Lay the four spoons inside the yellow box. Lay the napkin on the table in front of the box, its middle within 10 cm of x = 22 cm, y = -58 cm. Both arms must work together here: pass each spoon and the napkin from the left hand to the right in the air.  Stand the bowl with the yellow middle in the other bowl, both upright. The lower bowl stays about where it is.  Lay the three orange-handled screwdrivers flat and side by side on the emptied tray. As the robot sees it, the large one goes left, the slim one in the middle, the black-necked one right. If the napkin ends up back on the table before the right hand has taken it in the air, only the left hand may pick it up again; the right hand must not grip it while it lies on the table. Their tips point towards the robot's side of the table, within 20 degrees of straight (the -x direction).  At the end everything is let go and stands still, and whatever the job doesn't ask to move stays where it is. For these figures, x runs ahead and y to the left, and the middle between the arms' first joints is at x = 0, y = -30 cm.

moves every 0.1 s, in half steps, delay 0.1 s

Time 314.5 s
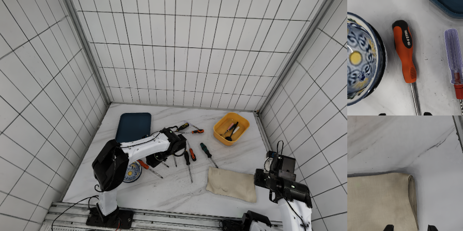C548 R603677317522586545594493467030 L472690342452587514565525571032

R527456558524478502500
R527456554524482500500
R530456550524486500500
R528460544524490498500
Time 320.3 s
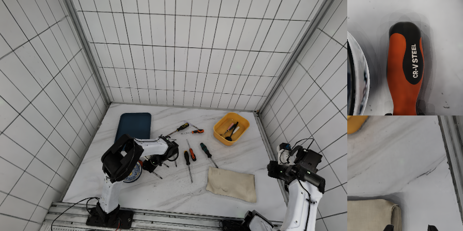C548 R616673327514583554596501473030 L463712345445583507550526582022

L504498500502500498478
L508486505
L511474511
L516450525
L515426535
L504416542500504502490
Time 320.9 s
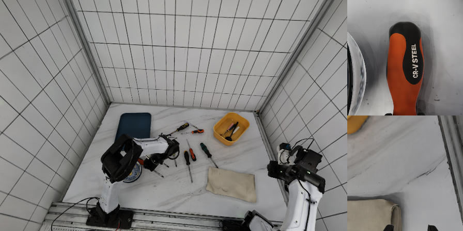C548 R616673327514583554596501473030 L465709347447585508551524583022

L487416539496508504490
L465422541497520506490
L456428548498530504490
L449438559502538504490
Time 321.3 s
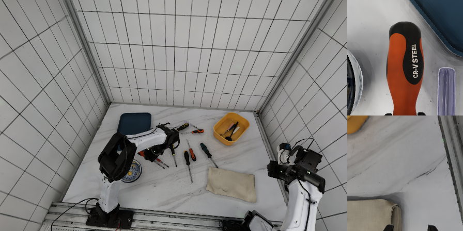C548 R616673327514583554596501473030 L465699354451587509554522581022

L448448571504544502490
L449466581508546501490
L451480585508548501490
L454488590510550501490
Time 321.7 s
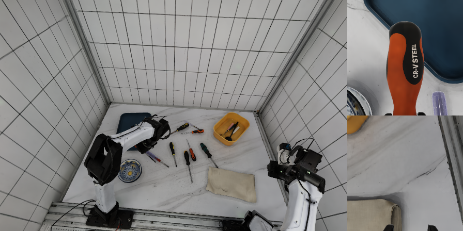C548 R616673327514583554596501473030 L456692362456588516567520571022

L458488596512550499490
L461486600514550497490
L465484601516550495490
L469490601515550493490
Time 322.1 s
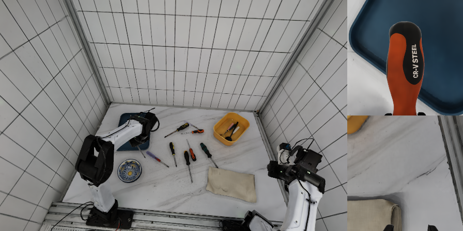C548 R616673327514583554596501473030 L447692373462589525580518556022

L471492601515550491490
L473494603515550491490
L473494605517550490490
L475498607517550490490
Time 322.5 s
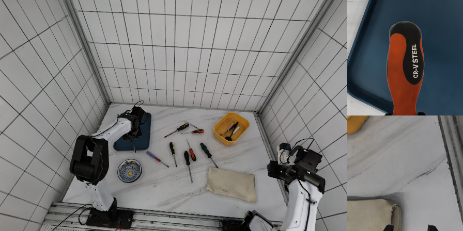C548 R616673327514583554596501473030 L438693383473591532591513539022

L475502611515550491490
L476508615515550491490
L476506619517548490490
L483518608519548490490
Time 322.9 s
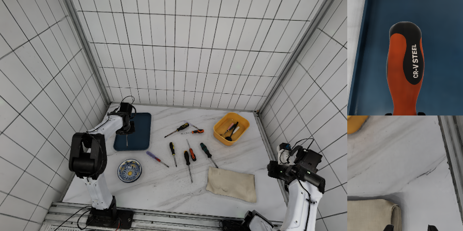C548 R616673327514583554596501473030 L431695394485592537598507521022

L492528595521548490490
L503526576519538492490
L508526566520530494490
L509526559518522496490
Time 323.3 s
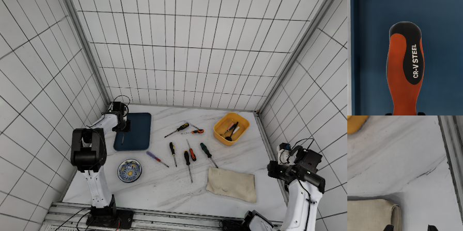C548 R616673327514583554596501473030 L427701401497592540600502503022

L507528554518518496490
L500532548516514497490
L500530542514512497490
L499526540514508499490
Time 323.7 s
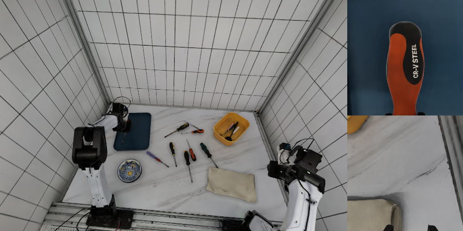C548 R616673326514583554596501473030 L427704404501591542600501495022

L503524538512506499490
L503524536512504499490
L503524534512504499490
L503524532512502499490
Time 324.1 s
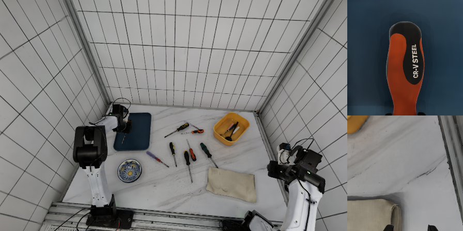C548 R616673326514583554596501473030 L427707405502590543600501493022

L501518532512502499490
L501512532512502499490
L501508532512502499490
L501508530510502497490
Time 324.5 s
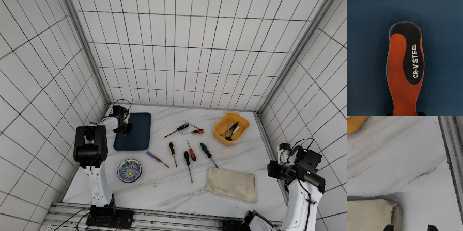C548 R616673326514583554596501473030 L427709405503590543600501493022

L501508530510502497490
L501508530510500499490
L502504528510500499490
L502496524510500499490
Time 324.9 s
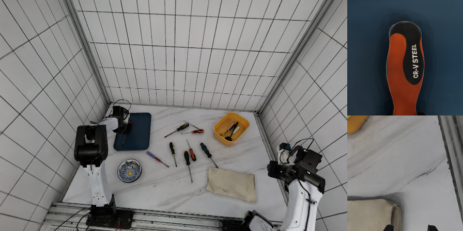C548 R616673326514583554596501473030 L427710407503590544600500492022

L501496516506500499490
L501494510
L501494508
L501494506
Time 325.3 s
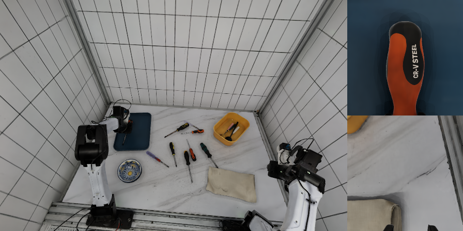C548 R616673326514583554596501473030 L427711408504588547600500492022

L500494504
L500496502
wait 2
L502498500500500500514
L502498500500500500513
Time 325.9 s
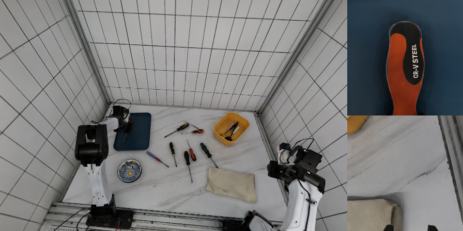C548 R616673326514583554596501473030 L427710409504588547600500492022

L502498500500500500511
hold
hold
hold
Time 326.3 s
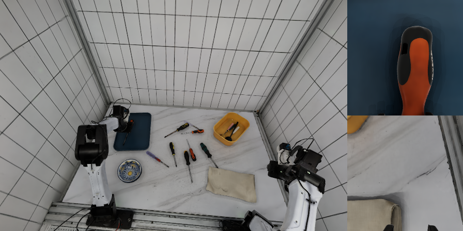C548 R616673326514583554596501473030 L427710410504588548600500492034

L500490496500502500500
L499478494500504500500
L501452490500508502500
L501424488500510504500
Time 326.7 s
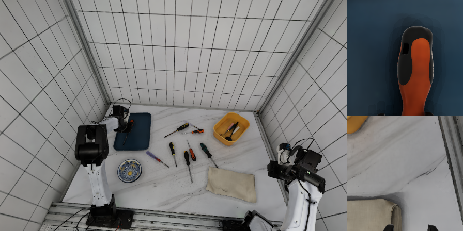C548 R616673326514583554596501473030 L427710409504588547600500492034

L503404484503514506500
L508392481505520506500
L528412473503530510500
L545438466501540512500
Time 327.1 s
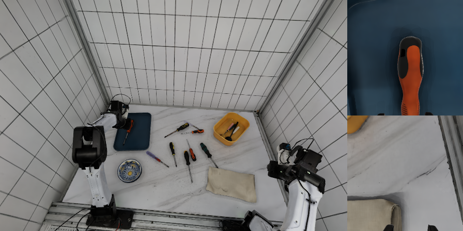C548 R616673326514583554596501473030 L428699409505587549599502486034

L559462459497548516500
L574472455497554516500
L578474453500558518500
L574474451502558518500
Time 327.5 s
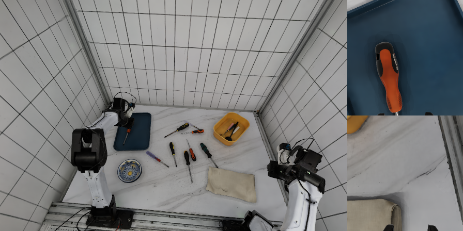C548 R616673326514583554596501473030 L436693406510587548593509465034

L570476452502558518500
L570478452500558518500
L572482452500558518500
L572484452500558518500
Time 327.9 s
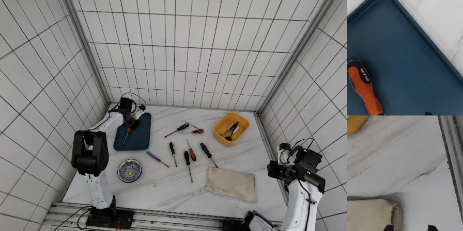C548 R616673326514583554596501473030 L448690402516588546578517440034

L570480454502558518500
L568476454504558518500
L568474456504558518500
L569470458505558516500
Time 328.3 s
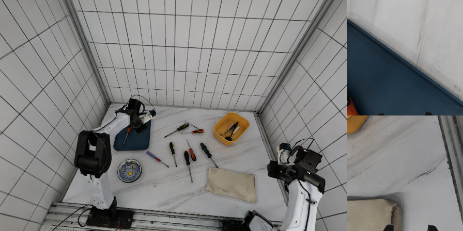C548 R616673326514583554596501473030 L459690397520589540557523421034

L569468460505558516500
L569470460505558516500
L569472460503558516500
L569480458503558516500
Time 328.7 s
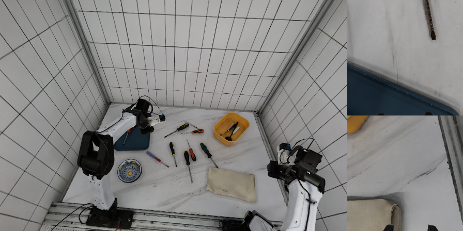C548 R616673326514583554596501473030 L471688393524590537530529409034

L567490458502558518500
L564502456498556518500
L564510456496556520500
L562518456496556522500
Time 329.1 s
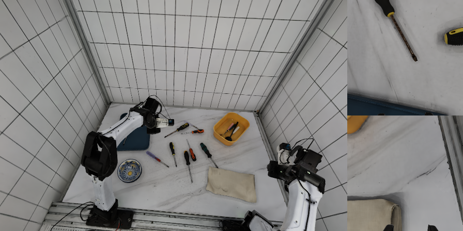C548 R616673326514583554596501473030 L483683390528590534502535406034

L560522453494556523500
L558520453496556524500
L556518455496556524500
L554518457496556524500
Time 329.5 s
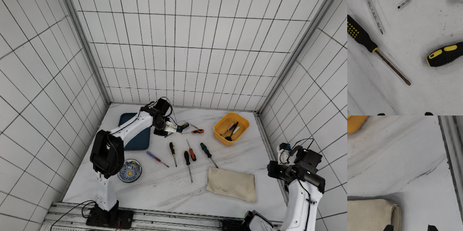C548 R616673326514583554596501473030 L495684385529592527473535410034

L551522457496556524500
L548526456496556526500
L546528454496556526500
L546528454496556526500
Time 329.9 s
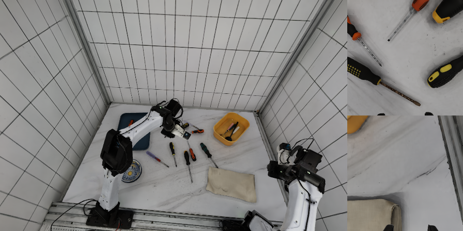C548 R616673326514583554596501473030 L507685381528594521446534423034

L544528454496554526500
L538528457496550526500
L523526462496540524500
L513526465494534523500
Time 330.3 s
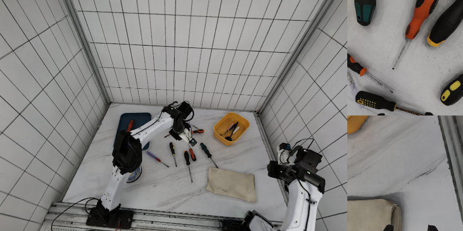C548 R616673326514583554596501473030 L518686378526595517426531441034

L505524467494530521500
L506522471494526521500
L503524470494524519500
L501524470494520519500
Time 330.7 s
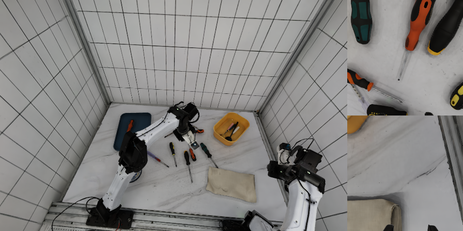C548 R616673326514583554596501473030 L522687376523596515417528452034

L494524472491516517500
L494522476491514515500
L496522476491514515500
L498522474493516515500
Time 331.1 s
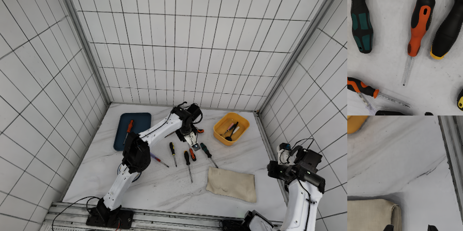C548 R616673326514583554596501473030 L524687375522596514413526458034

L498522472493514515500
L492522475491510515500
L488520479491506513500
L484520483491504513500
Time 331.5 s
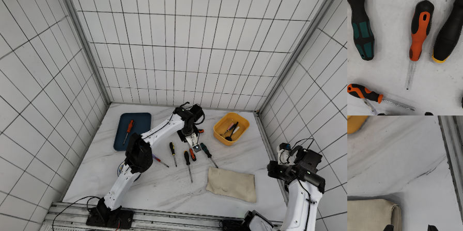C548 R616673326514583554596501473030 L526687374522597514411525463034

L482522481491502513500
L482520481493502511500
L487518485493502509500
L489514487495502506500
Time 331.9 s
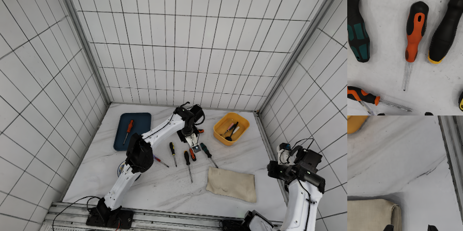C548 R616673326514583554596501473030 L525688373519597512410522463034

L493508491
L497506494
L500504496
hold
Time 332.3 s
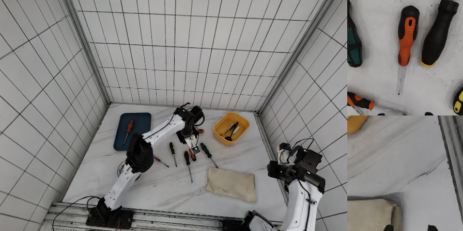C548 R616673326514583554596501473030 L524689372517598510409519464034

hold
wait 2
L506514499498500502494
L510526499496502502494
L520546498494504505500
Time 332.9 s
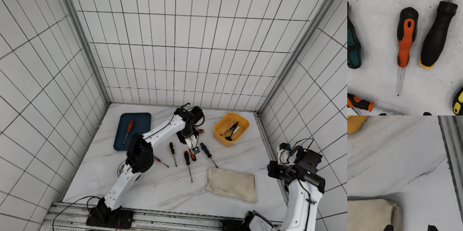C548 R616673326514583554596501473030 L524691371516598509409518464030

L530554499492506505500
L534554501492508503500
L532548499492506503500
L520528494494504501500
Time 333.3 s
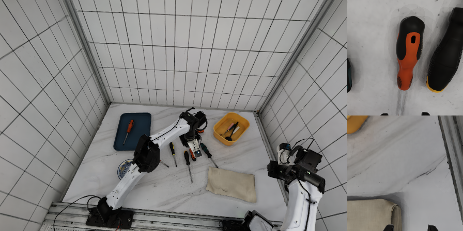C548 R616673326514583554596501473030 L528701372512599505407513466029

L512520495
L508516495
L508512497
L514504503501502492500
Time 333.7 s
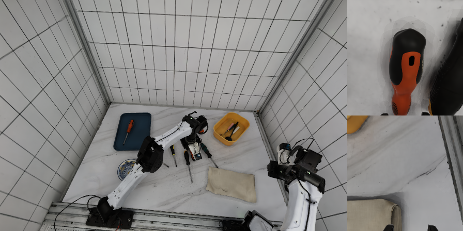C548 R616673326514583554596501473030 L528709370508600501406508466029

L519496506503502490500
L517496507503502490500
L514500505501502492500
L514500503501502492500
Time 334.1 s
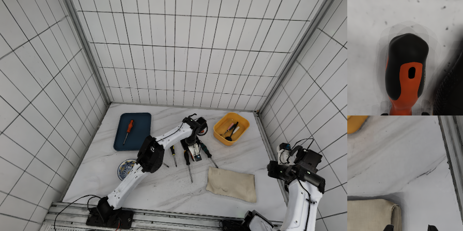C548 R616673326514583554596501473030 L529712370508600501406508467029

L514498505501500490500
L514502503501500492500
L512494503501500492500
L512494503501500492500
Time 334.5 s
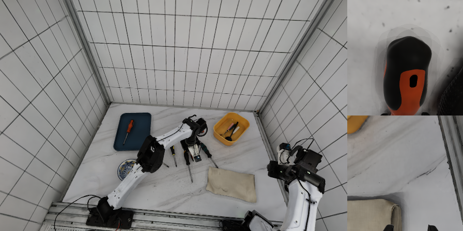C548 R616673326514583554596501473030 L529713370508600501406508467029

L512494501501500492500
L512494501499500492500
L512494501499500492500
L512494503499500492500
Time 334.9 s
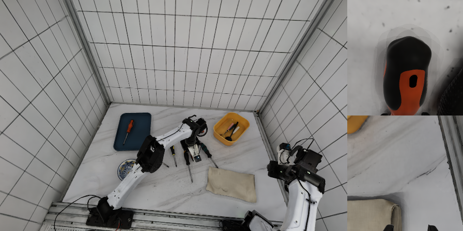C548 R616673326514583554596501473030 L529713370509600502406509467029

L512494503501500492500
L512494501499500494500
L510494501499500494500
L510494501
L506496501
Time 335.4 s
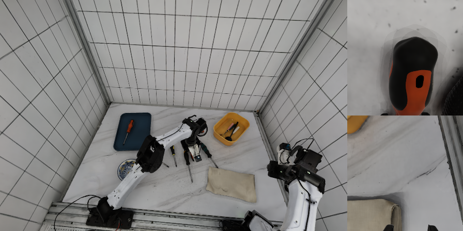C548 R616673326514583554596501473030 L530713371511599502406511467029

L500496500
L498496500
L496496500
L496496500
L496496500500500502471
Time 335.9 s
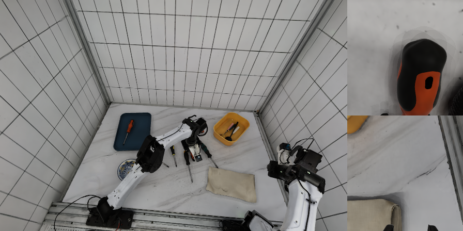C548 R616673326514583554596501473030 L531713371513599502406513467029

L496496500500500502471
L496496500500500502482
L498498500500500502482
L498496502502500500482
